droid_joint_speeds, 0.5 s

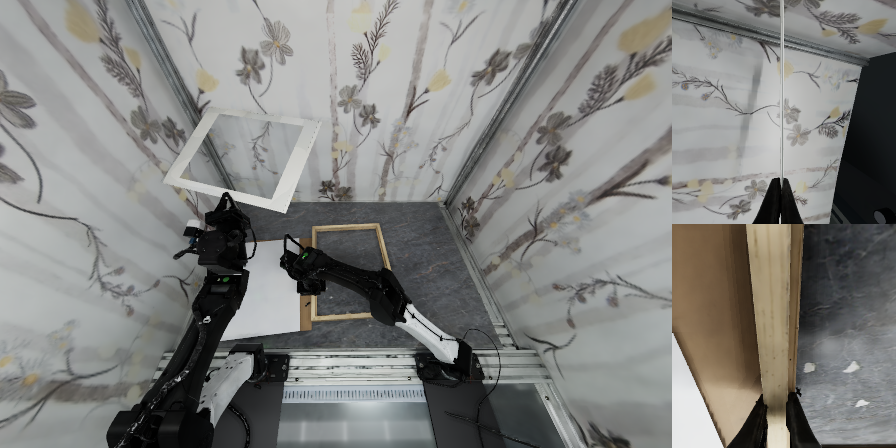R joints 61 151 140 -79 0 58, 240 140 23, -1 0 -100, 5 -100 0, 14. L joints 0 56 44 29 -18 -98, 354 351 420, 91 29 28, -32 12 94, 2. Camera -55 61 802, 63 -1 -77, -1 -100 1

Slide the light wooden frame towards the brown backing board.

[-0.03, -0.17, -0.33, 0.16, 0.00, -0.03, 1.00, 0.00, 0.00, 0.00, 0.00, 0.00, 0.00, 1.00]
